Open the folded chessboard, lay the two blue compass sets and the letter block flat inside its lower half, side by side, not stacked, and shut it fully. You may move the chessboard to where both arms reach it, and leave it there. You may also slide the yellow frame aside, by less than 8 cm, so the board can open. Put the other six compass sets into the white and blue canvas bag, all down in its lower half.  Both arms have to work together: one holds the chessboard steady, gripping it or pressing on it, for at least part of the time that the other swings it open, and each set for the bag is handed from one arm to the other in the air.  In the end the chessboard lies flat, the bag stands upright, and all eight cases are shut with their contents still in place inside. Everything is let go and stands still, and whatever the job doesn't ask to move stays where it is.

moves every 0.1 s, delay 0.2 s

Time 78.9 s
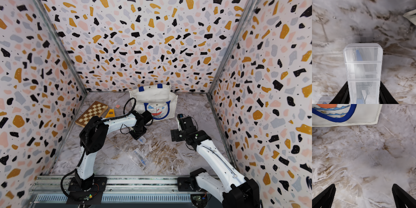C549 R538686351489582556598499520088 L473717359494600507571499570040

hold
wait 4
L501505501501500499500
L502511502
L502514502
L504514504
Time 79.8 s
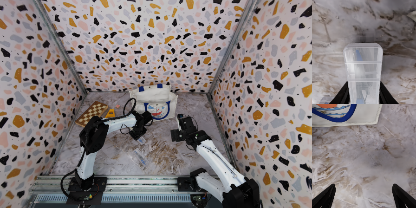C549 R538686351489582556598499520088 L472718357493600506571501570040

L504510503
L504507503502500499500
L504505504
L504505504
L504504504501500498514
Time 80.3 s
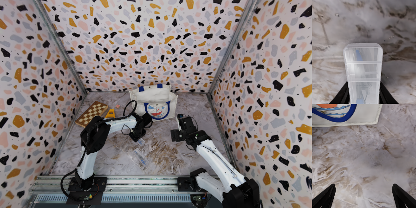C549 R538686351489582556598500520088 L471721357492599506571502570040

L504503503501500498509
L503502503501500499506
L505501503
L502493501500500499500
L499485499499500500500
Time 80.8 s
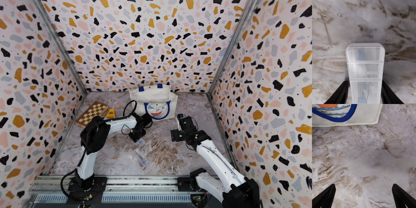C549 R538686351489582556598500520088 L471721357491599505571502570050

L497470497498500501500
L497455496498500501500
L486440509498503500500
L472430520498506499500
L455436540500508497519
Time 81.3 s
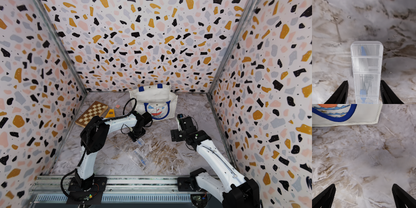C549 R538686351489582556598500520088 L469714356488599502571508570050

L445447554502511495519
L440466558502516496510
L442478559502522496500
L447491565504527496500
L451503572507530495500
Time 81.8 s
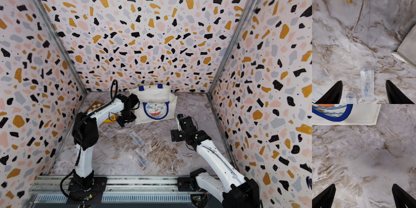C549 R538686351489582556598500520088 L448697378492600505576503565068

L454509575510533495500
L456507580515535494500
L456503584520536495500
L456501586524537497500
L454500586527538500500
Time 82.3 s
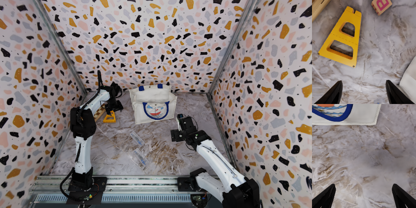C549 R538686351489582556598500520088 L425702403498599513591497540068

L452500586529539502500
L452498582530537504500
L453496577531534506500
L460493564528529507500
L468490556526524507500
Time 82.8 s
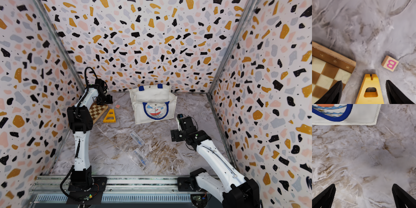C549 R538686351489582556598500520088 L402708430505593535600493504068

L479487543521517505500
L486487534517512503500
L494486525513508501500
L498485522512506500500
L499485519511505500500
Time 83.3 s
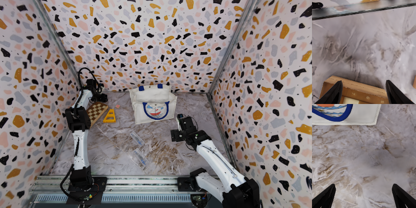C549 R538686351489582556598500520088 L392710440507588547599499487068

L500485518510504499500
L500486516509504499500
L499486516509503499500
L499488514508503499500
L498492510506502500500
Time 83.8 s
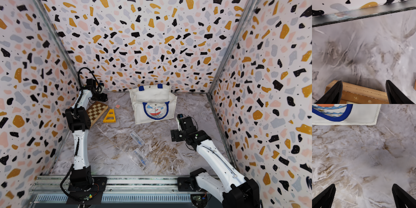C549 R538686351489582556598500520088 L392709442509586550599500484068

L499496506504501500500
L500499503
hold
L501502498
L501503497
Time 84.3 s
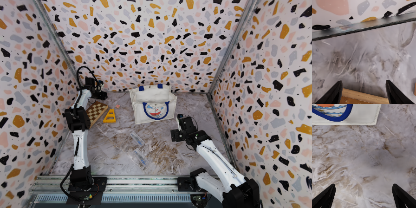C549 R538686351489582556598500520088 L391706445510582556598501482068

L501503497
L501502497
hold
hold
L500497500
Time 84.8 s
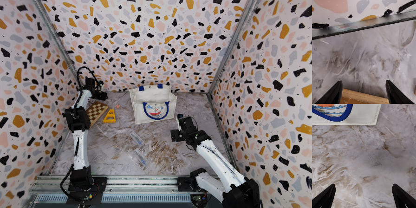C549 R538686351489582556598500520088 L392708444510583554598500482068

L500496500
L500496500
L500496500
L500496500
L500496500
L500496501
L500495501
L500494501
L499494501
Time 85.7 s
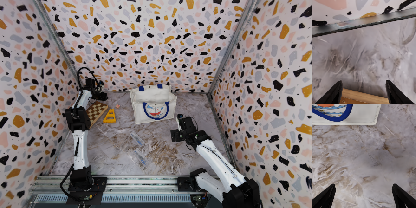C549 R538686351489582556598500520088 L392708444510584554598500482068

L499503505
L500512508501501501500
L500522510
L499534511
L499544507
L500550502496500500500
L501545499495500500500
L501538499496500500500
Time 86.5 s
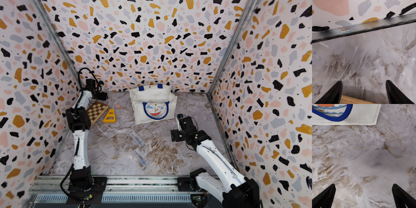C549 R538686351489582556598500520088 L391711447509582557598501482068

L499534495496501500500
L498534490495501500500
L495531481492502500500
L492521476491503501500
L485519460485502501500
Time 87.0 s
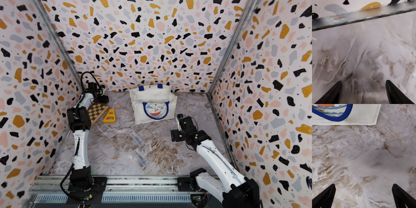C549 R538686351489582556598500520088 L392719446509582556598502481068

L477517449480501501500
L471515443477499501500
L468514441476498501500
L470513439475497502500
L472512438475496502500
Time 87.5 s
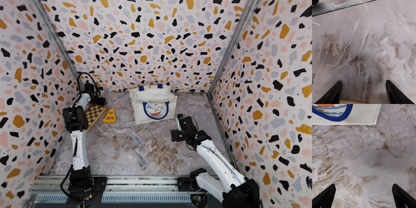C549 R538686351489582556598500520088 L385718436508588546598502479068

L473510438476492502500
L473508440477488501500
L474508438479485500500
L476507437480483499500
L477507437486481498500
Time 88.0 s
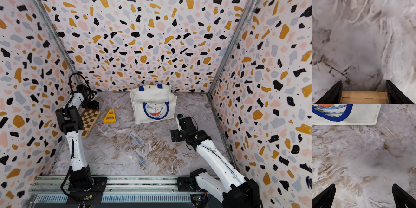C549 R538686351489582556598500520088 L374718421501595530599502488068

L476505442493480499500
L479504440496480499500
L480502442497480499500
L484501447498481499500
L487501450499482499500
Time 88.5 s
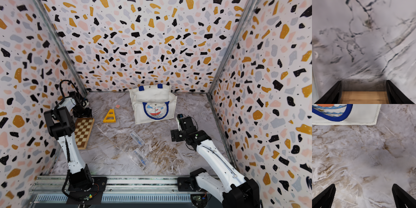C549 R538686351489582556598500520088 L366719397498598519600500510068

L492503455498485499500
L495504459497487499500
L498504470496491498500
L500504476496493498500
L503493479493495497500
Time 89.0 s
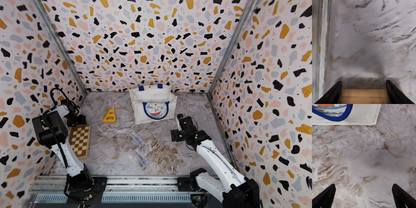C549 R538686351489582556598500520088 L362719382495598519597500526068

L505482479491497496500
L499466479493499499460
L491451480497501502460
L484461460498502505460
L479476440497504507471
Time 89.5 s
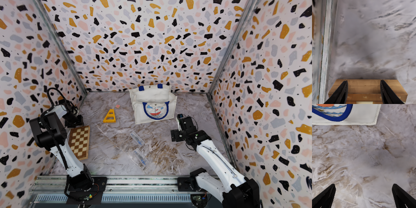C549 R538686351489582556598500520088 L362711378495599516596500528029

L482497420493504506480
L484508414491505505500
L486509422493506504500
L486505430495506505500
L487504444496504504500
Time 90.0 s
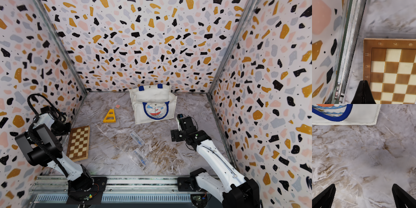C549 R538686351489582556598500520088 L354705350488598513596508529000

L489506455497501504500
L495511472497501501500
L502516483497502499500
L503513493497503498500
L503509496498502498500
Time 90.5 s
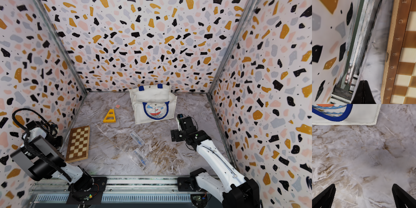C549 R538686351489582556598500520088 L350707333483598511595514529000

L502505497
L502506496498501498500
L503506495497501497500
L504506495497501497500
L504506495497500497500
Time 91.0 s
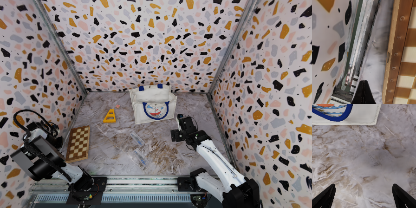C549 R538686351489582556598500520088 L350708333482598512595514528000

L504506495498500497500
L504506496498500497500
L503505497
L503503499
hold
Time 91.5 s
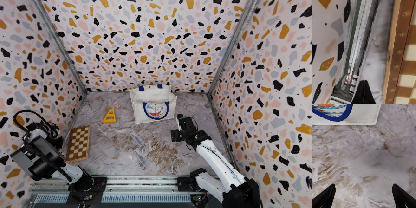C549 R538686351489582556598500520088 L350709332484598510595513527000

hold
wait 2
L504505507501501500500
L508512514502503499500
L511526511501502498500
L510536507500500497500
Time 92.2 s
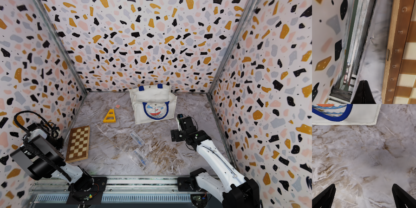C549 R538686351489582556598500520088 L352711332485598509596512526000

L514526505501494498500
L516511508503491500500
R475502506500488504500 L520498512504487503500
R451503511501476508500 L523493511504483504500
R422506515503463511500 L528493509504481503500
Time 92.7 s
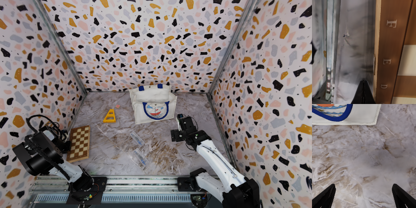C549 R538687351489582556598499521088 L360721333490599506596508528000

R403505517505455514500 L528494508503480502500
R394502515509452517500 L528495507503479502500
R391497514512452519500 L529495507503479502500
R391492511517453521500 L530495507502479502500
R390489509520453522500 L530495508502479501500
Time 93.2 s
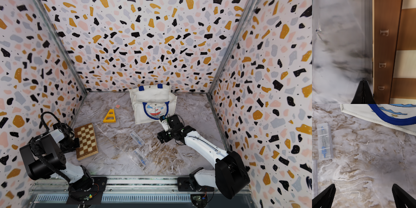C549 R508698354456582537575511565088 L372721336487599506590509543000

R391490504523455524500 L528496509502480501500
R392490500524456525500 L525496508502482501500
R395493495525459525500 L520496508502485501500
R397494493526462525500 L516495508501488501500
R401501490522469523500 L511496504500492501500
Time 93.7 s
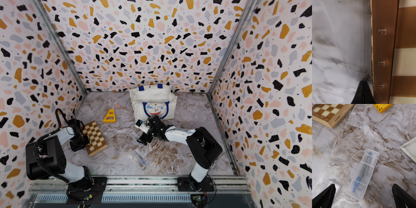C549 R470705354426565517528508596088 L385720340487599504582508557000

R405508488518474520500 L508496502499495501500
R419512489513482514500 L503486498499498499500
R431513491508488510500 L501475495499501497500
R451507494505494507500 L505467502506502488540
R463503498503497506500 L510462510515503480540
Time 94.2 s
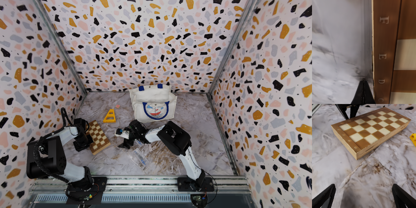C549 R437715350414551501498493600088 L389719338489599500579509560000

R476500499502499504500 L517470510518503474532
R482500500501499503500 L524478511518504470506
R488499499 L521490508515503474500
R491500499 L515498506513502479500
R493501498 L510505504509502486500
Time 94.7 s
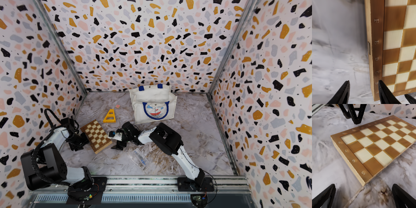C549 R428716349412548501495490599088 L391711340516597517576477561045

R493501498 L507509504506502492500
R493501498 L505508505504502496500
R493501498 L503505504503501498500
R494500498 L501502505503501499500
R496499498 L500500504
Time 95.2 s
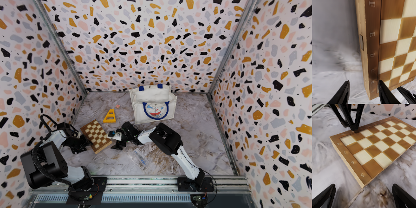C549 R427717349412548500495490599088 L394714339528594520573466559045

R498498499 L500499504
R499498501 L500499503
L500499503
L500499503
L500499503
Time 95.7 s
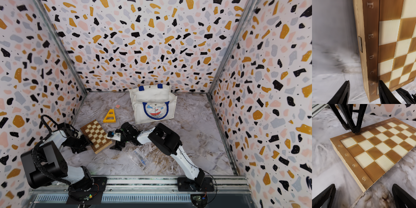C549 R426717349412547500495490599088 L395714339528594521573465559045

hold
hold
hold
hold
hold
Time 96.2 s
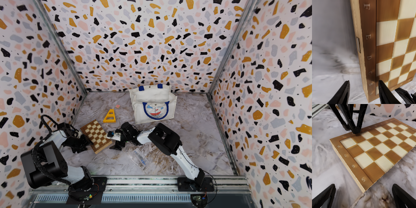C549 R426717349412547500495490599088 L395714340529593522573464558045

R497506508500496500500 L503500505500496500500
R493511516500493500500 L505500511500493500500
R490516513500493500500 L505500510500493500500
R493519508500496498500 L503500507499494500500
R494516499499498497500 L501500504499495500500
R492514497499499496500 L502500504499495500500
R493514495499500495500 L504500506499496501500
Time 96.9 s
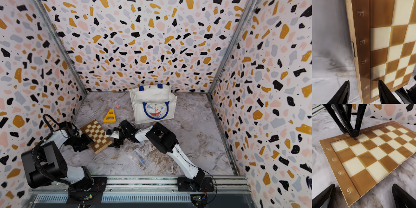C549 R421718354410543496490489599088 L396714342528593524570463561045

R494514494499500495500 L506500508499497501500
R497513494499500495500 L507500509499497501500
R498513495499500495500 L507499510499497501500
R499513495499501495500 L508497511499497501500
R499513494500501495500 L510495513
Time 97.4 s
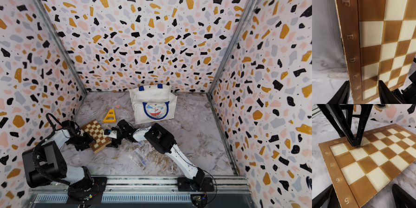C549 R417718353410543494489489599088 L399714344528593524569463562045

R499513493500501495500 L510493514
R498513492500500495500 L513492516502500499500
R498513491500500496500 L512491515503501497500
R498513490500499496500 L512491514504501496500
R498513490500499496500 L512491513504501495500
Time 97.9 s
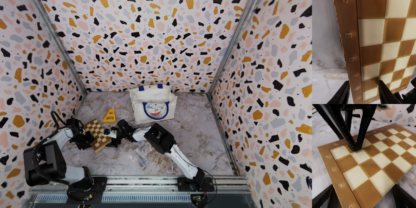C549 R417718354410543496490489599088 L399715345522595521570470565045

R498513489500499496500 L512491513504501495500
R498513489500499496500 L512491513505501495500
R498513489500499496500 L512491513505501495500
R498513490500499496500 L512491513505501494500
R498513489500499496500 L512491513505501494500
R498513489500499496500 L512485515503500494500
R498513489500499496500 L512480518502498494500
R498513489500499496500 L513474517502499494500
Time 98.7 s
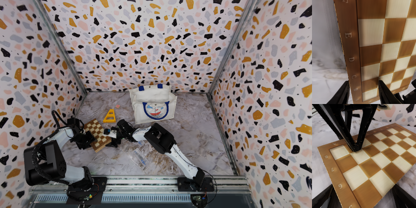C549 R417718354410543496490489599088 L399715346522596520570470565045

R498513487499498496500 L514470515503499494500
R498513485499497496500 L515468514504499494500
R498513485500496497500 L517465515505499494500
R498513484500496497500 L518464518506500494500
R498513484500496497500 L519463520507500494500
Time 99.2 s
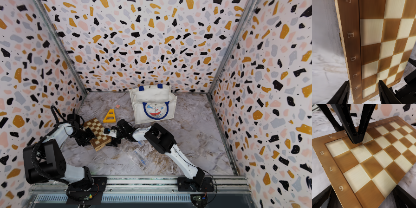C549 R417718356410544498493489599089 L400708348522596517568473568045

R498513484500495497500 L520465522508501495500
R498513483500495497500 L520467523509501495500
R498512482501494497500 L519472523510502495500
R498512482501494497500 L518475523511502495500
R498512482501494497500 L516480521510502495500
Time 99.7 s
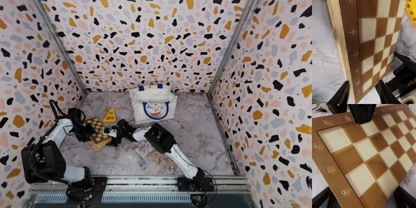C549 R417718356410544499495491599090 L403700351521596516568474568045

R498512481501494497500 L515483520510502495500
R503510487501493497500 L510486513510504494500
R509508492502493497500 L506488507510506494500
R513505490502493498500 L498488498509507494500
R517502487502493498500 L490488488508507495500
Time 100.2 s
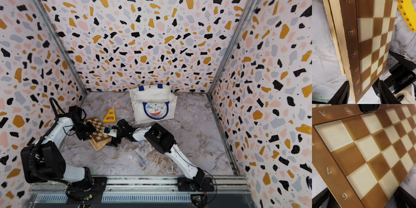C549 R417718356410544499495491599090 L404698351522596517568472568045

R526493483501494498460 L481490480507507498460
R535484481500496497460 L472493473505506501460
R531476477500502498460 L472500469504505501476
R523467475501508501460 L474507468503504499500
R506463474501518506460 L483519478505503498500
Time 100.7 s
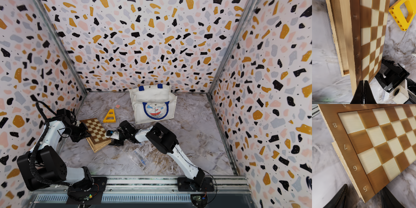C549 R425719349412546494489492599041 L396694347528592527568461562000

R490458473500526511479 L490527489508503497500
R479464481499532514500 L498528494508503497500
R476471492497536515500 L498525497507502498500
R478477502497536514500 L497518497504501499500
R480485506496535512500 L498514495501500499500
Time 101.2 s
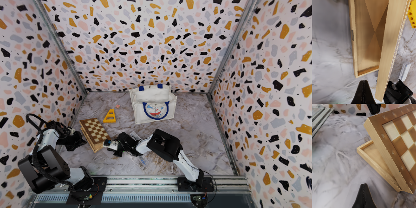C549 R422715332411544511509493599000 L392704340535588532565453560000

R483494506496529509500 L498509496
R485496506497524508500 L498506496
R489492506498517507500 L498504496
R492488507500512507500 L499504496
R496487509500508506500 L499504495
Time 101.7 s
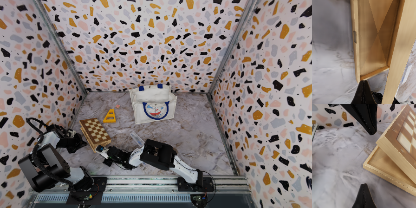C549 R413715327414538533535498594000 L392706341536587534564451559000

R498488510501506505500 L499504495
R500489510501505504500 L499503495
R500490509501504504500 L499502496
R500489509501504504500 L499502497
R500490508500504504500 L499502498
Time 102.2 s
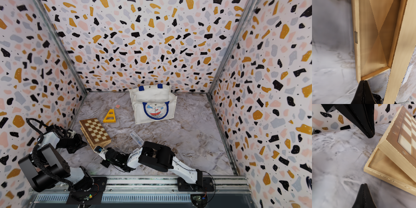C549 R412714327414537536538499592000 L392707340536587534564451559000

R500491507500504503500 L499501498
R500493506500503502500
R500494505
R500495503
R500496502
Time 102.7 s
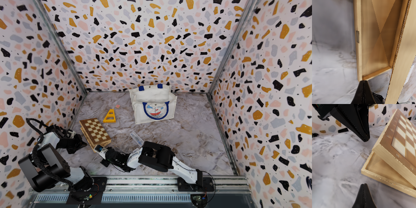C549 R412713328415534539541499591000 L392707340535588533564452559000

R499496500
R499496500
R499497500
R500497500
hold
hold
R500498500
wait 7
R497500502 L500502505
R494502505500501499500 L500504509501500501500
R487501509 L503508513501501501500
R483505512500503498500 L505510516501501501500
